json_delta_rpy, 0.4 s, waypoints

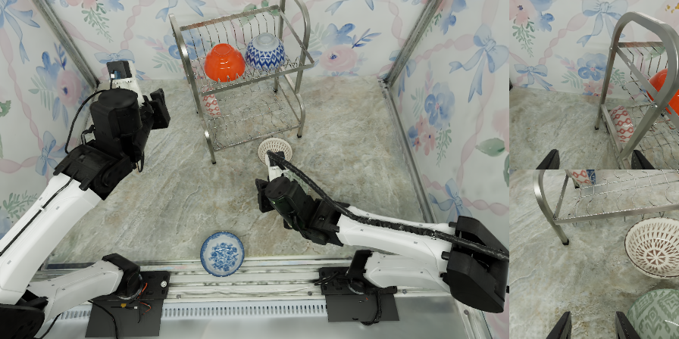R 238 -56 143, 75 39 -53, 34 -92 -19, 34. L 357 206 349, 96 1 -27, 5 -99 12, 53. Camera -105 -19 836, 48 -2 -88, -2 -100 1

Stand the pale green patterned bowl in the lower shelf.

{"right": {"position": {"x": -19.2, "y": -29.0, "z": -22.8}, "rotation": {"roll": -16.7, "pitch": -3.4, "yaw": -1.4}}, "left": {"position": {"x": 0.0, "y": 0.0, "z": 0.1}, "grip": 0.58}}
